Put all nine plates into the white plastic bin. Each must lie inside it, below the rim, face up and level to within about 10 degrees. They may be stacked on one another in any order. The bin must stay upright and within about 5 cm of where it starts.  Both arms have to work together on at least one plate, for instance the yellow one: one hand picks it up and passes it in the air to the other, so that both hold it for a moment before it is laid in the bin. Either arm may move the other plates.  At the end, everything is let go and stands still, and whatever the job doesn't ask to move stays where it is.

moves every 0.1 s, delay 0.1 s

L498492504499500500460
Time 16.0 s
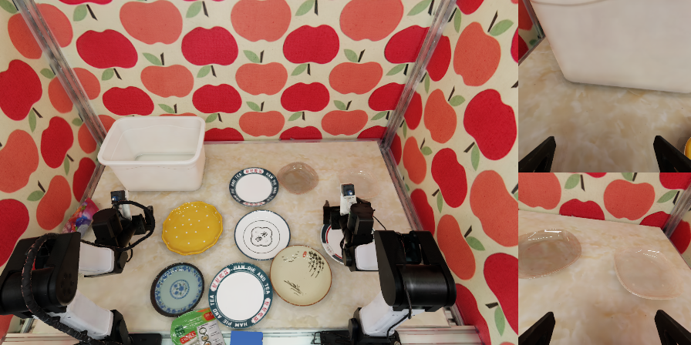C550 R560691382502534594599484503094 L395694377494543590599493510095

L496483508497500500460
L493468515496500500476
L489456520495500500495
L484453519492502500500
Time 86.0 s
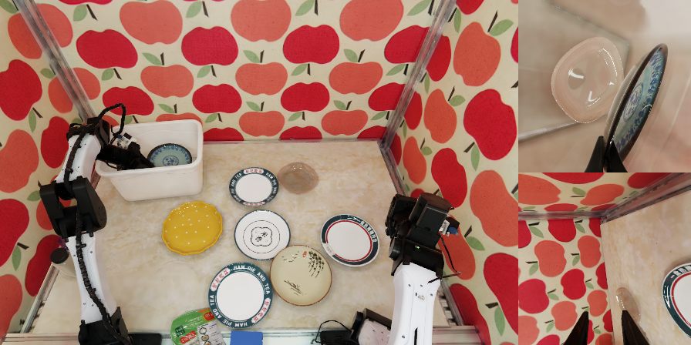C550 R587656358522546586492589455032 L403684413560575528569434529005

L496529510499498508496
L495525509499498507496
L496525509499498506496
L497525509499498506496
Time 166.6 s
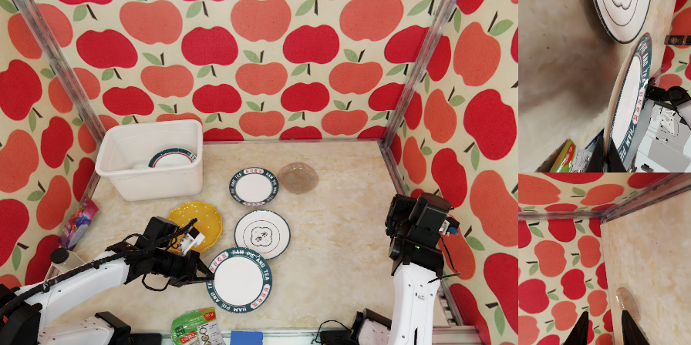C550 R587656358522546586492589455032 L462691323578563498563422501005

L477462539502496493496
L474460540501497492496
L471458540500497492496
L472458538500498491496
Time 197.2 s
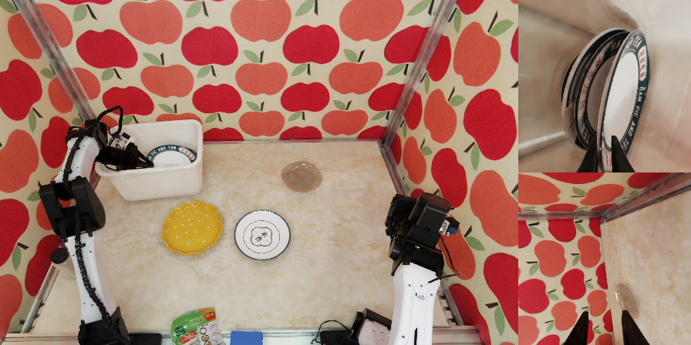C550 R587656358522546586492589455032 L401684415562572532568431524014

L499503498
L499503498
L498505499499499503500
L498507500500499505500
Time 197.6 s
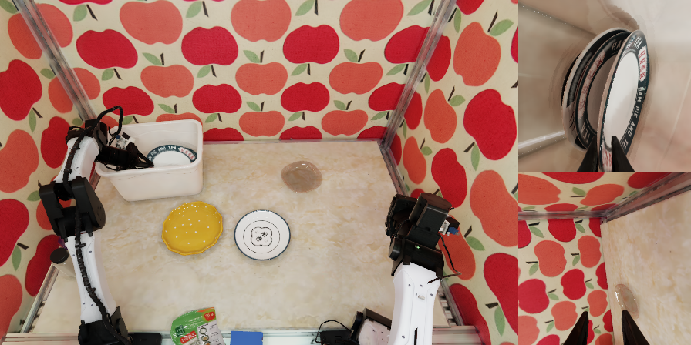C550 R587656358522546586492589455032 L401684415562572532568431525014

L496509500500499508505
L495508502501499510505
L495507505502500512505
L495508505502500512500
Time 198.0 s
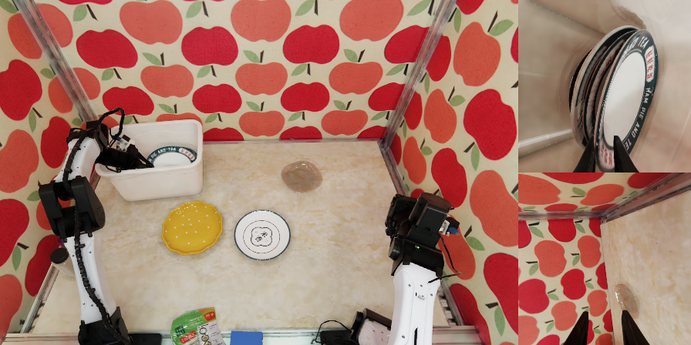C550 R587656358522546586492589455032 L400686414558575531570434527019

L494509505502500513500
L494509504501500513500
L494509504501500513506
L493509504501500513506
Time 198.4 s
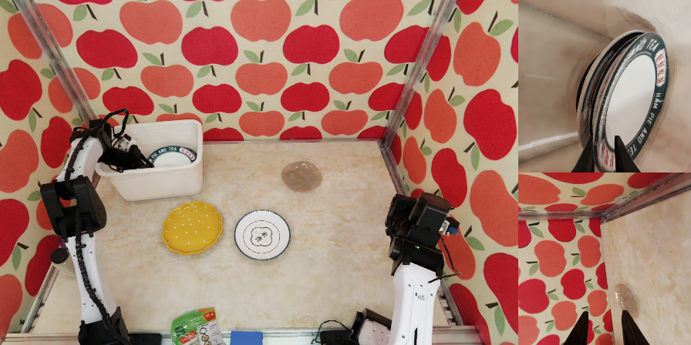C550 R587656358522546586492589455032 L399688415551580532576441526023

L494507503501500510500
L495505502501500508500
L493497500501500506500
L491490498501500505500
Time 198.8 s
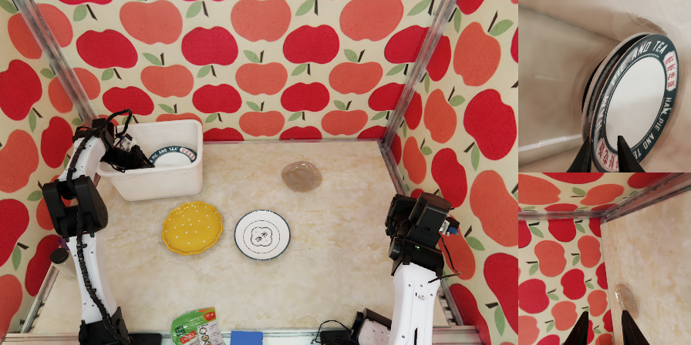C550 R587656358522546586492589455032 L399689416547582532579445527026

L488476494500501504500
L484462491501501504500
L486468493501501504500
L490489492499501503500
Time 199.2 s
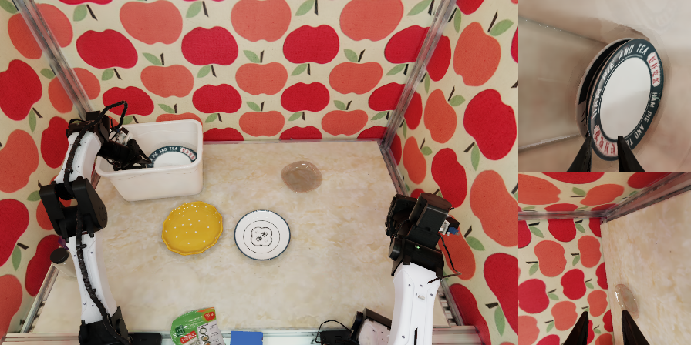C550 R587656358522546586492589455032 L397680416545582534580446525026

L495506491496501502500
L497509494496501502500
L497509496497501502500
L496508497498501503500
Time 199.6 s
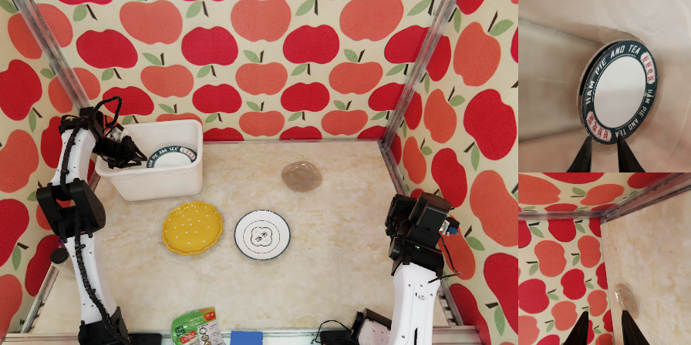C550 R587656358522546586492589455032 L396677414545583534580446525026

L496508499499501503500
L496507499
L497507499
L498506500
